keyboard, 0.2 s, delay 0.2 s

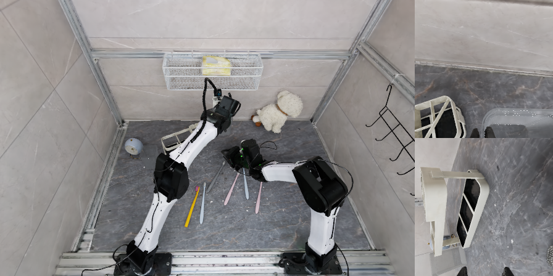R 92 794 565, -60 49 64, 43 86 -26, 29. L 49 648 685, -8 57 82, 99 -1 11, 2. Camera 885, 1 77 64, 100 -1 0

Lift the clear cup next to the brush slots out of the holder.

R> d17 f4 s16 k3 q2 l4 x1 L> d19 f16 w3 i1 e3 x2
